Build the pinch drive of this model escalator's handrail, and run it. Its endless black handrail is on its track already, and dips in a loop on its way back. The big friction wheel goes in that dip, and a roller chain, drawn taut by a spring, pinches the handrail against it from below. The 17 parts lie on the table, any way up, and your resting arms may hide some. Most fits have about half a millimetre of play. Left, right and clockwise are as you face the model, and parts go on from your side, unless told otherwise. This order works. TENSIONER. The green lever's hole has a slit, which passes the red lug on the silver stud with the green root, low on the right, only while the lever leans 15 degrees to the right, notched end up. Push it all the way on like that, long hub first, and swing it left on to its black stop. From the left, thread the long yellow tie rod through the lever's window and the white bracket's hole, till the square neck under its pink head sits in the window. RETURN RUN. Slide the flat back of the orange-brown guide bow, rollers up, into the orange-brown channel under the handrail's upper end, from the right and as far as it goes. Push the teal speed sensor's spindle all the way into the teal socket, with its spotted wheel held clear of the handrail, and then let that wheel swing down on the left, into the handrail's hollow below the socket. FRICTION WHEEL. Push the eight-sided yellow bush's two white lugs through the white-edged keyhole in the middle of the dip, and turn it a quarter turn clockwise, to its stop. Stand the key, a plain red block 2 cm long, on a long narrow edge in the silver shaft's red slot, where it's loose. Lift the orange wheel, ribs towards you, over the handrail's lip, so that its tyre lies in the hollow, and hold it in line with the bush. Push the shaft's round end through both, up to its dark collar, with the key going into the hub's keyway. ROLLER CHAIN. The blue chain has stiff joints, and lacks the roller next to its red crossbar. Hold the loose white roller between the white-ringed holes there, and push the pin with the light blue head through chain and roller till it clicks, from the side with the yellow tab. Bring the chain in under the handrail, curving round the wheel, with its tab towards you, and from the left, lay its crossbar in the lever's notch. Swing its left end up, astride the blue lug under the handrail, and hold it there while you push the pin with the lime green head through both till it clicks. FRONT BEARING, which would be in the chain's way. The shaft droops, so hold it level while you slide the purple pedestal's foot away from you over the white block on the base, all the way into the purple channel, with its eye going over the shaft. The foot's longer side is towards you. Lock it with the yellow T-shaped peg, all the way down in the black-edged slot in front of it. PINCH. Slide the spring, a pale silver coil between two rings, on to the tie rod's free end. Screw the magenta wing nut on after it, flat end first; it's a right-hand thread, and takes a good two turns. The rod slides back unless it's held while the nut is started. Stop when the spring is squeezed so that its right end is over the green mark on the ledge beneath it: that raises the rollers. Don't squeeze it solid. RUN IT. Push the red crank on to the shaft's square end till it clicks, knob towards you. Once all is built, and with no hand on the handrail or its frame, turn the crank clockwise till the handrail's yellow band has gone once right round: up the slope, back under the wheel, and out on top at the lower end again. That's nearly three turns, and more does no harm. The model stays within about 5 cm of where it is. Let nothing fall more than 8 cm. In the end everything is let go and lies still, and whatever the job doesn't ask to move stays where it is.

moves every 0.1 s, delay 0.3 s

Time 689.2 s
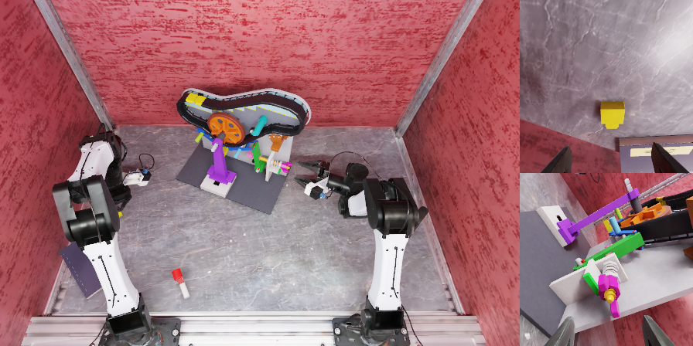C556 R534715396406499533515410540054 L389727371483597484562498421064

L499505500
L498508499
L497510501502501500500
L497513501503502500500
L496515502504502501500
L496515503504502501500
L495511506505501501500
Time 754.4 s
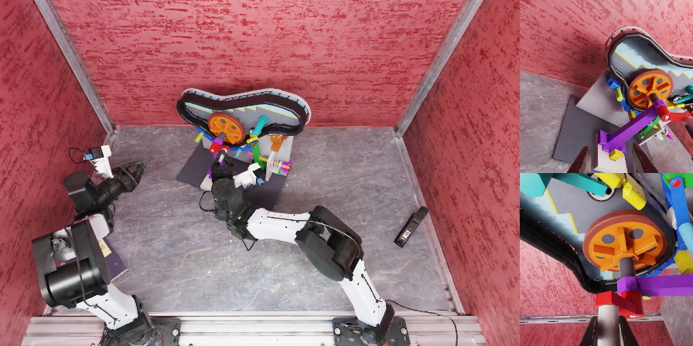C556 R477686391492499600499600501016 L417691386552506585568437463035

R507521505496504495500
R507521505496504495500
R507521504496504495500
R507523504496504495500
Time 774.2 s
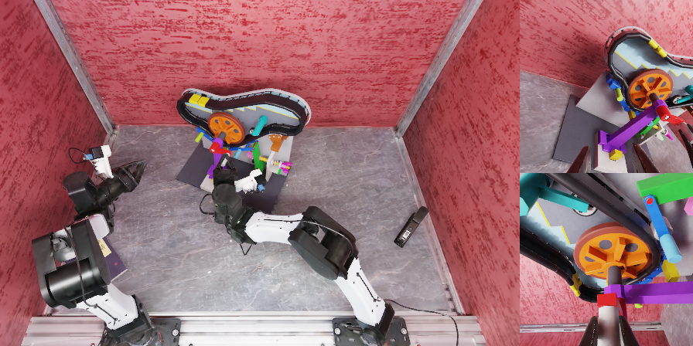C556 R479690391498497600497600502016 L417691386552506585568437463035

R499555499489496484500
R498557498489496484500
R497559497489496484500
R497560497489496484500
R496561497489495484500
R495562497489495484500
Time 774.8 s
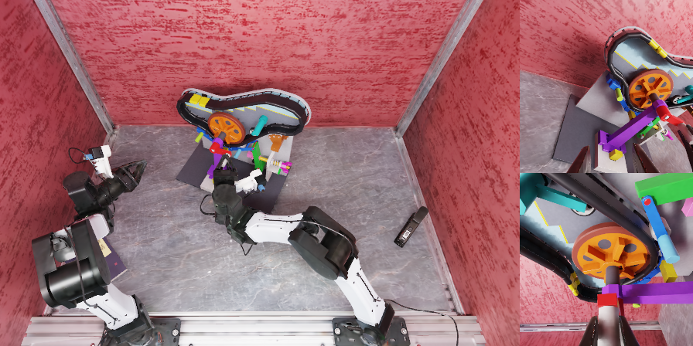C556 R479691391498498600498600502016 L417691386552506585568437463035

R495564497489495484500
R494566496489495484500
R493568496489495483500
R492570496489495483500
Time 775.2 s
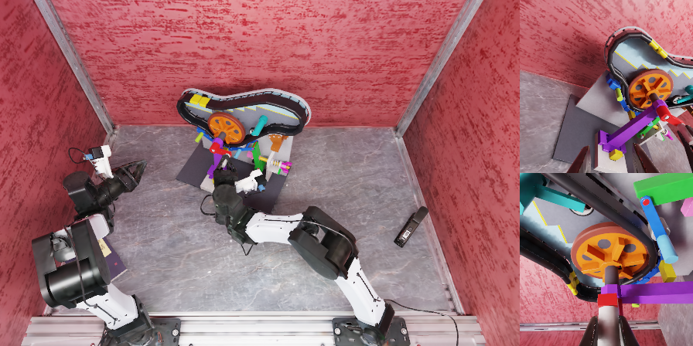C556 R479691391497498600498600502016 L417691386552506585568437463035

R491571496489494483500
R491571496488495483500
R490572496488494482500
R489572496488494483500
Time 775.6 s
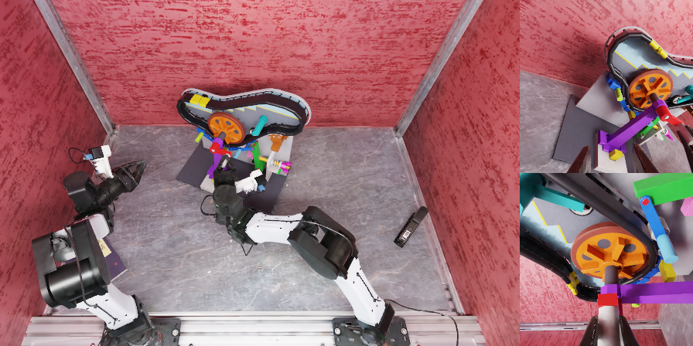C556 R479692391497497600497600503015 L417691386552506585568437463035

R489571496488494483500
R490568496489494483500
R490562495490494485500
R492556495490494486500
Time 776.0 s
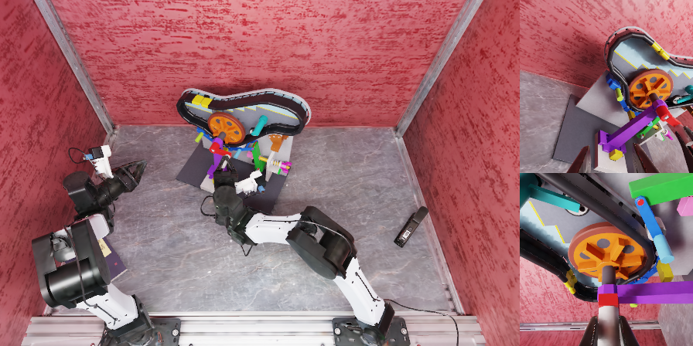C556 R479693391497497600497600503015 L417691386552506585568437463035

R491556495490494486500
R492554495491495486500
R493549494491496487500
R496543493492497488500
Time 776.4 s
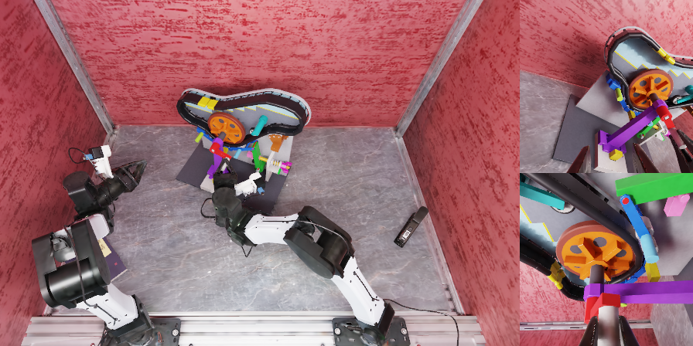C556 R478697391496499600500600501015 L417691386552506585568437463035

R497541493492498488500
R497541493492498488500
R495540493493498490500
R492539494494498491500
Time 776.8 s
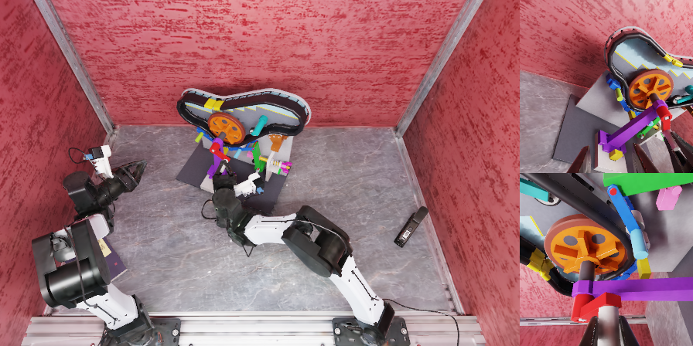C556 R477699392493500600502600500015 L417691386552506585568437463035

R490540494494497491500
R489541494494497491500
R487542494494497490500
R484542494494496490500
R482541494494496491500
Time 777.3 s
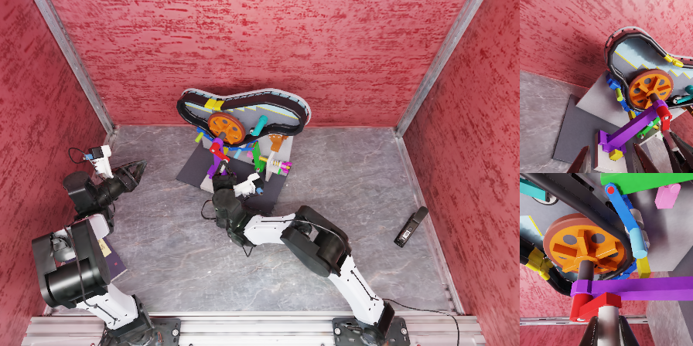C556 R476700392493500600501600500015 L417691386552506585568437463035

R481540494494496491500
R480537493494496492500
R479535493495496492500
R478533493495495493500
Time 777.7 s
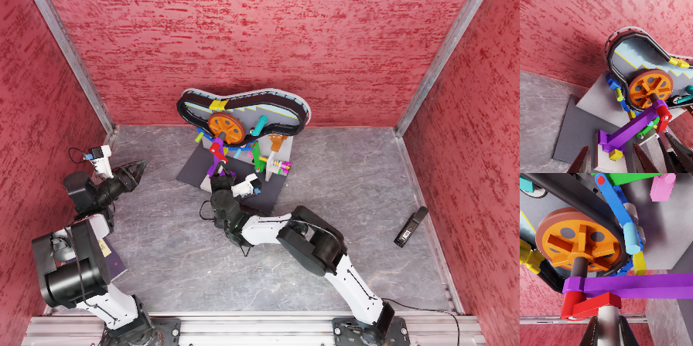C556 R474702393493499600500600501015 L417691386552506585568437463035

R476531493495494493500
R475528493495494493500
R473526494496494494500
R475526493496493494500
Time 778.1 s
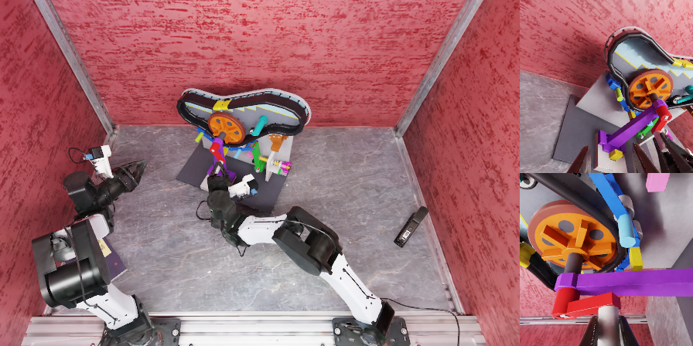C556 R472703393494498600500600502015 L417691386552506585568437463035

R475523493496493495500
R475520493497493495500
R475519492497493495500
R474517492497493496500
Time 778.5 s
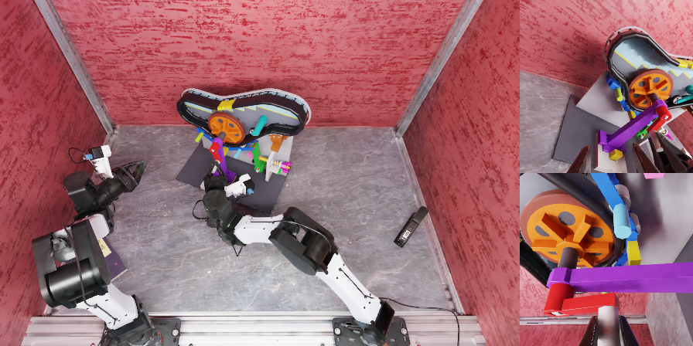C556 R470704394494498600500600502015 L417691386552506585568437463035

R474515492497493496500
R474514493498493497500
R473511493498492497500
R472508493499492498500
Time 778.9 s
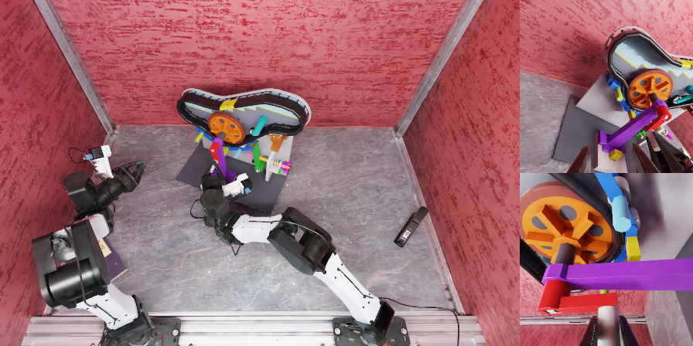C556 R468705395494499600500600501015 L417691386552506585568437463035

R472507493499492498500
R471504493499491499500
R471502493500491500500
R472500493500492500500
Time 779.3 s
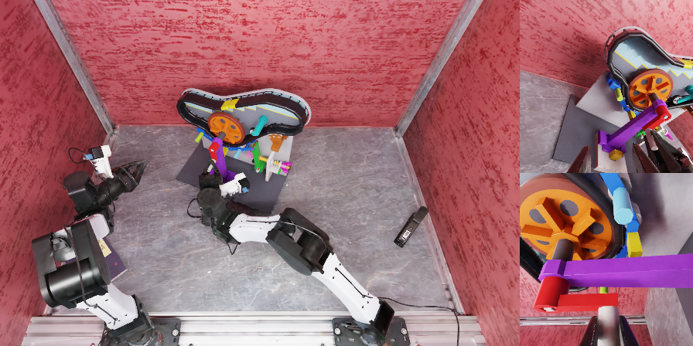C556 R466705395495499600501600501015 L417691386552506585568437463035

R472497493501492501500
R473495493501492501500
R473493492501492502500
R474490493502493503500
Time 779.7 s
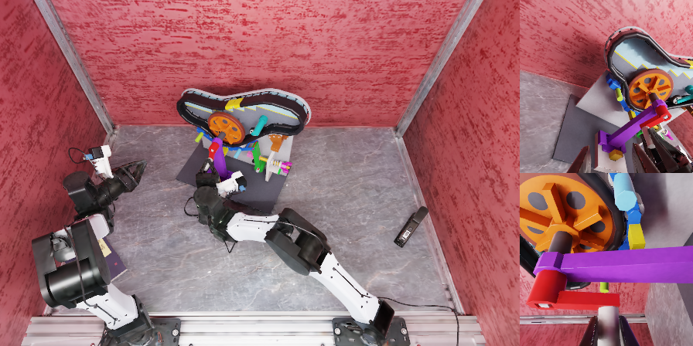C556 R464704397494499600501600501015 L417691386552506585568437463035

R474487494502493503500
R475486494502493504500
R477485496502493504500
R480483498503494504500
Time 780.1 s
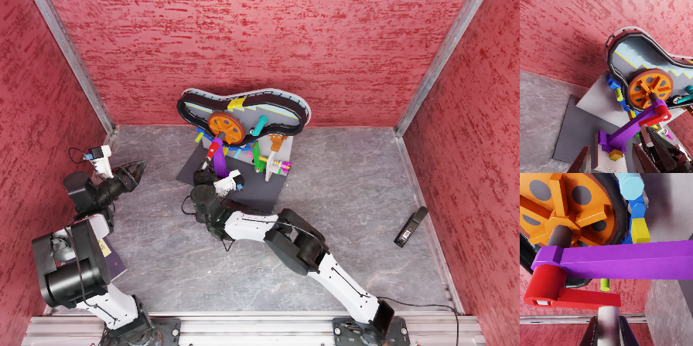C556 R462704397494500600502600500015 L417691386552506585568437463035

R482484498503495505500
R483484499503496505500
R484483500503497504500
R485483501503497504500
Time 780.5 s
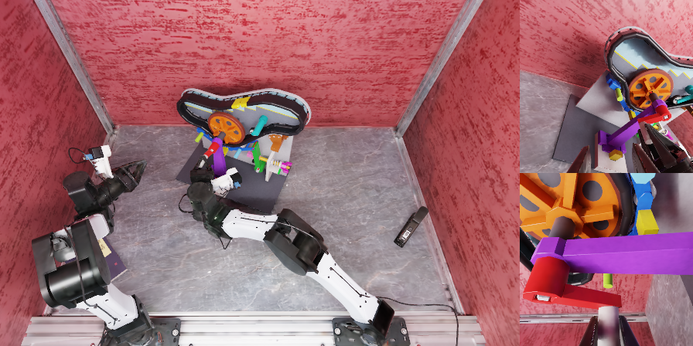C556 R460703398494500600502600500015 L417691386552506585568437463035

R487483501502498504500
R488484501502497504500
R489485500503497504500
R489485500503496505500
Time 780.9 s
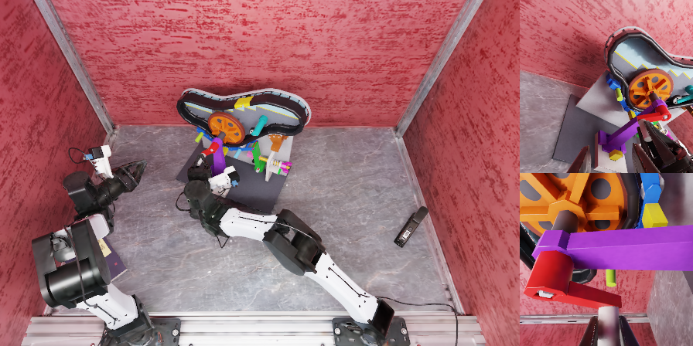C556 R458701399495501600503600500015 L417691386552506585568437463035

R489485500504496506500
R489485500504495506500
R489485500504495506500
R489485500504495506500
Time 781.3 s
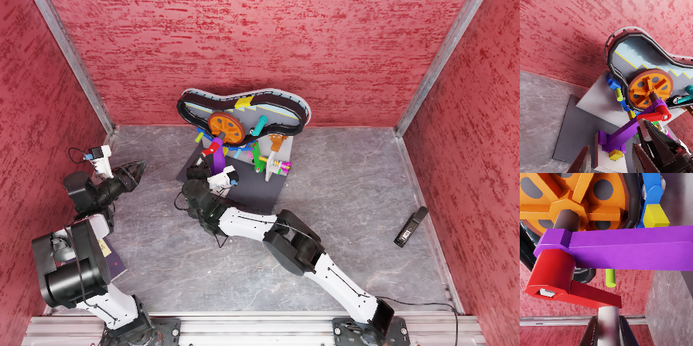C556 R458701399496502600504600499015 L417691386552506585568437463035

R489485500504495506500
R491490500503496504500
R492495500501497502500
R494500500500497501500
R495505500499498499500
R495505500499498499529
R494505500499498499529
R492503498500497500517
R485500491501495502500
R484500490501495502500
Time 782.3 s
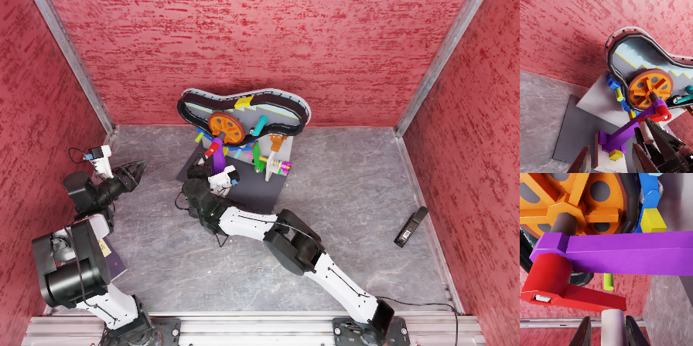C556 R460702400498503600506600497035 L417691386552506585568437463035

R484500490501495502500
R483499485501495502500
R484498480501496502500
R485496473501496502500
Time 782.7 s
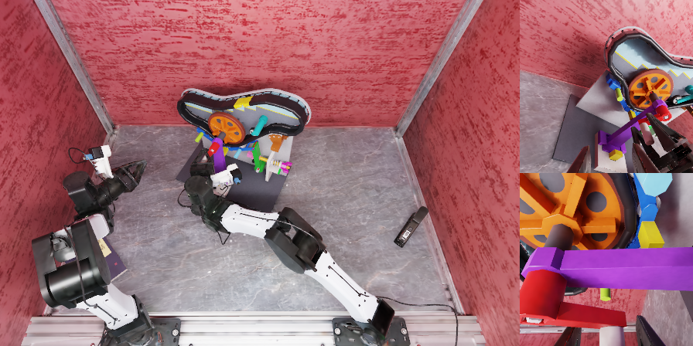C556 R461703402498503600507600497044 L417691386552506585568437463035

R488495469501497502500
R493493466501499503500
R496482464503500505500
R502479458502501505500
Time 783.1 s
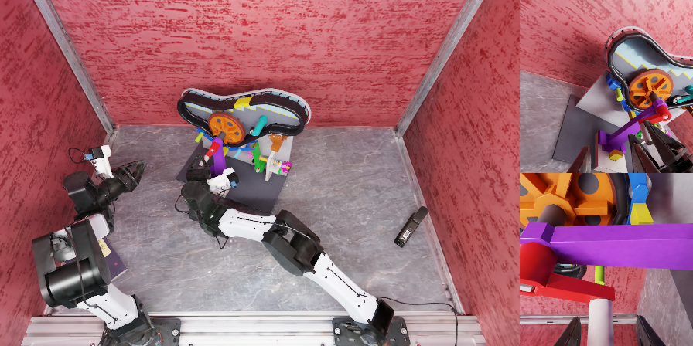C556 R457706397495504600509600496044 L417691386552506585568437463035

R508479452502502504500
R509475463502502505500
R513467466504503508500
R517464466505504510500
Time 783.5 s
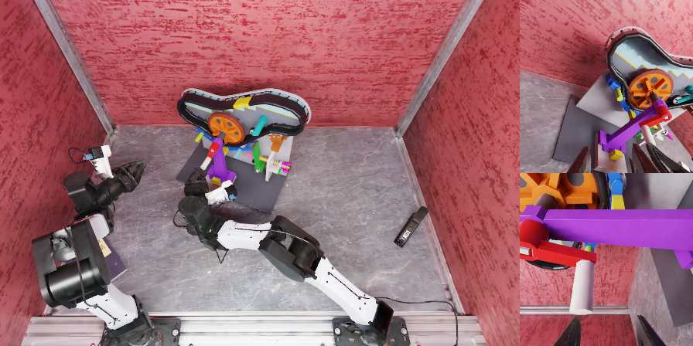C556 R457710387494506600512599495044 L417691386552506585568437463035

R516466472504504509500
R523468475504505509500
R530470476504506509500
R535472479503506508500
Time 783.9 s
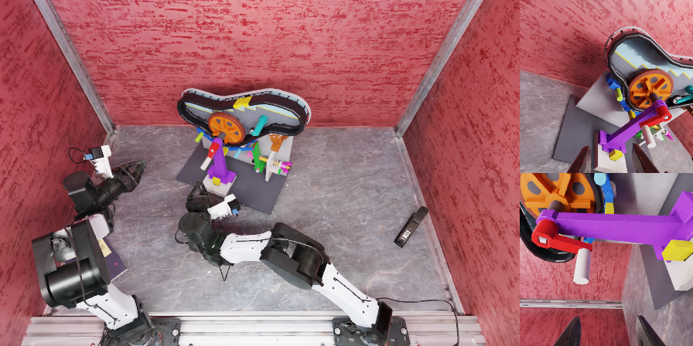C556 R460711377495506600514599495044 L417691386552506585568437463035

R537471479503507509500
R538471477504506509500
R537473476504506509500
R538475476504506508500
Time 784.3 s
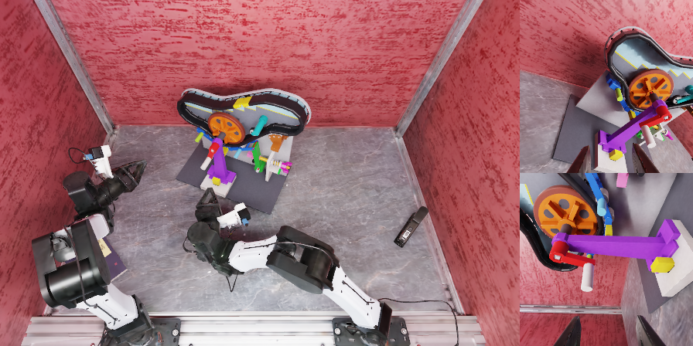C556 R470709370501505600513599495044 L417691386552506585568437463035

R539476476503507508500
R535477479503506508500
R533477480503506508500
R530479481503505508500
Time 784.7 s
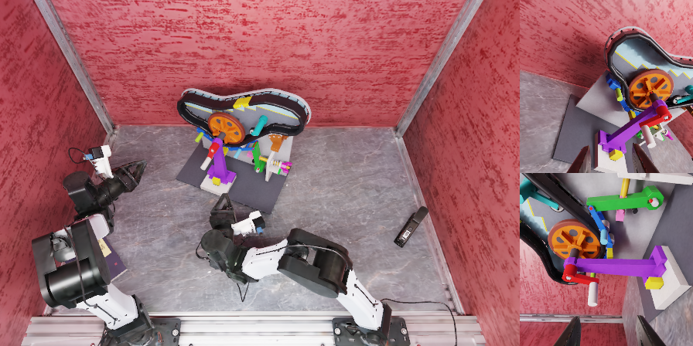C556 R480708365505504600513599495044 L417691386552506585568437463035

R528482482503505507500
R524483484503504507500
R520483487502504507500
R517484488502503506500
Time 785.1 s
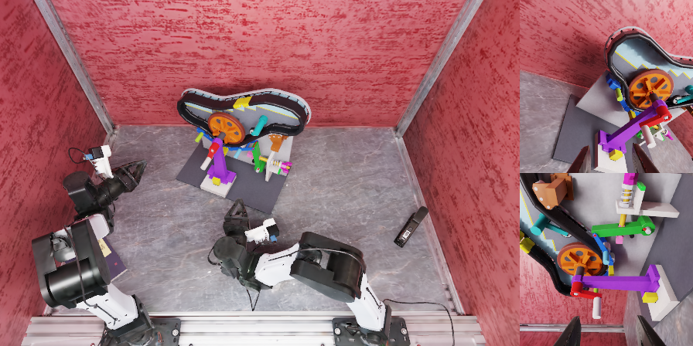C556 R492706359511503599511599495044 L417691386552506585568437463035

R514484490502502506500
R512487490502502504500
R511488490502502504500
R511487490502501505500
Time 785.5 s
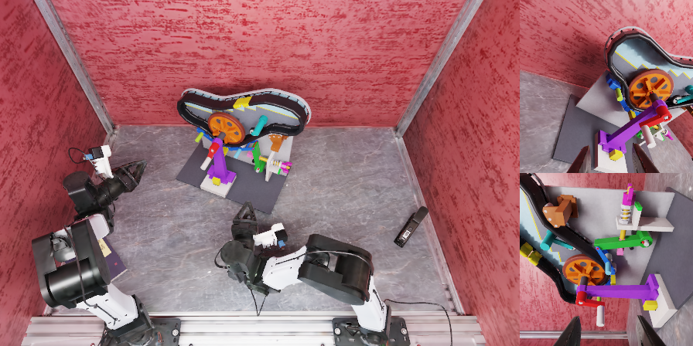C556 R497705357514503599509600496044 L417691386552506585568437463035

R510486491502501505500
R509485492502501505500
R508485492502501505500
R507487492501501505500
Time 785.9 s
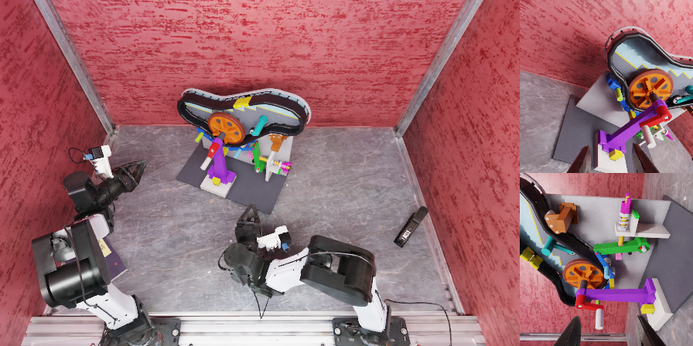C556 R500705355515503599510599496044 L417691386552506585568437463035

R505487493501501505500
R504488494501501504500
R503489495501500503500
R503489495501500503500
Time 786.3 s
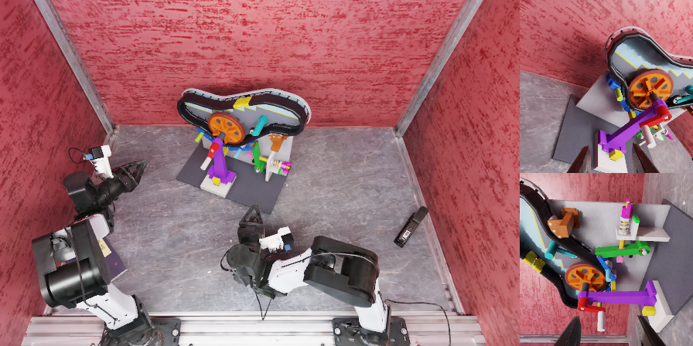C556 R502704354516502599508600496044 L417691386552506585568437463035

R503489495501500503500
R502491496
R502495497
R501500498
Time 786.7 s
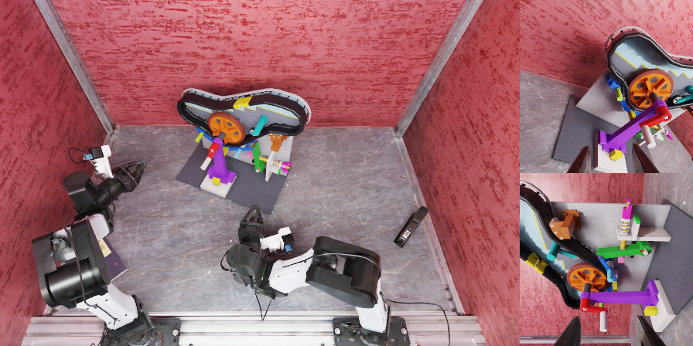C556 R502703354516502599506600496044 L417691386552506585568437463035

hold
hold
hold
hold
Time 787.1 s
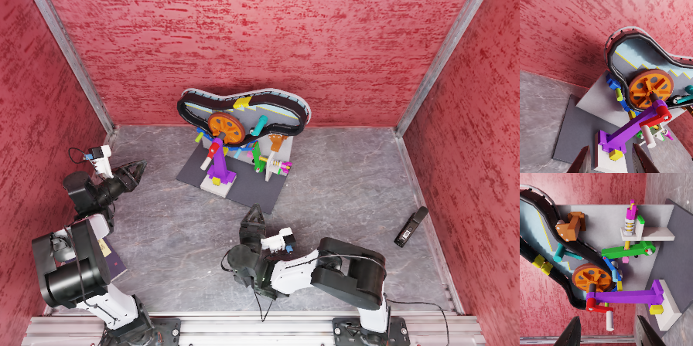C556 R502701353517502599505600497044 L417691386552506585568437463035

hold
hold
hold
hold
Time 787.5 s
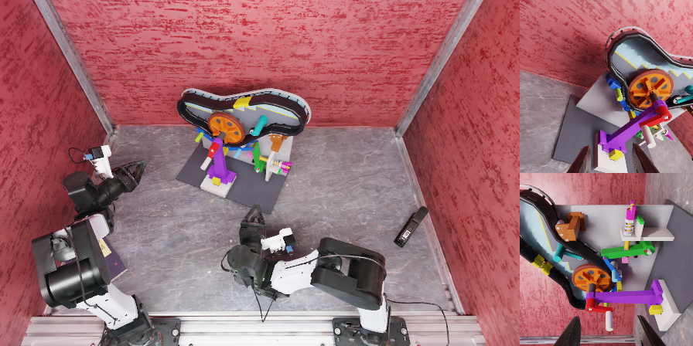C556 R502702353517502599505600497044 L417691386552506585568437463035

hold
hold
hold
hold
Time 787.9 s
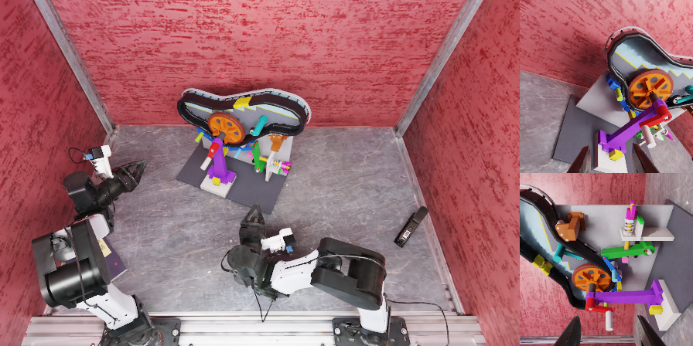C556 R502702353517502599505600497044 L417691386552506585568437463035

hold
hold
hold
hold
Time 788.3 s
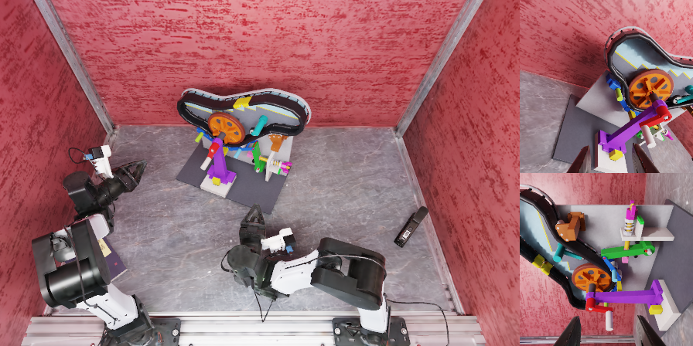C556 R502702353517502599505600497044 L417691386552506585568437463035

done
